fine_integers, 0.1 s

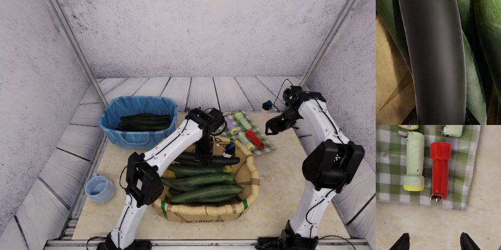R 437 -345 175, 23 11 -97, 42 -91 -1, 48. L 302 -21 164, -2 -16 -99, -99 16 -1, 39. Camera -70 61 803, 66 -1 -75, -3 -100 -1
43748,-34529,17510,-29842,-6631,-3815,4817,30208,-2096,16404,19575,-23028,1637,3852

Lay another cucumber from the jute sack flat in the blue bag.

43757,-34523,17518,-29843,-6637,-3837,4791,30200,-2083,19609,20069,-23789,3047,3180
